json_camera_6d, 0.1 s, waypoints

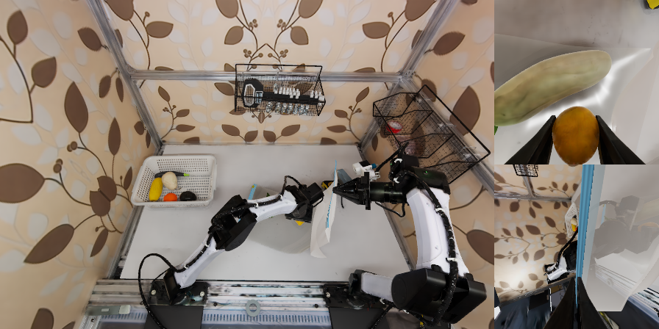R 278 79 664, -86 2 52, 38 70 61, 3. L 225 220 919, 26 44 86, 94 10 -34, 53. Camera 889, 0 -63 -78
{"right": {"position": [0.278, 0.079, 0.664], "rotation": [0.349, -0.715, 0.606, 0.379, 0.699, 0.606], "gripper": 0.003}, "left": {"position": [0.225, 0.220, 0.919], "rotation": [0.235, -0.891, 0.389, 0.936, 0.099, -0.337], "gripper": 0.053}}

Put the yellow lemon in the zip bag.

{"right": {"position": [0.278, 0.079, 0.664], "rotation": [0.350, -0.716, 0.604, 0.384, 0.697, 0.605], "gripper": 0.000}, "left": {"position": [0.226, 0.218, 0.916], "rotation": [0.233, -0.891, 0.389, 0.934, 0.095, -0.343], "gripper": 0.048}}
